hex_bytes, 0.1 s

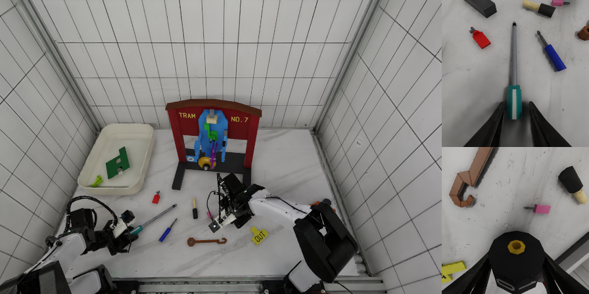R 40 839 376, -20 95 23, -61 -31 73, 69. L -328 864 307, 53 73 42, 63 -1 -78, 38. Camera 880, 0 76 64, 100 0 0

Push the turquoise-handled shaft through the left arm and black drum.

800800800800800800B0B7FF7FB7FA80080080095C
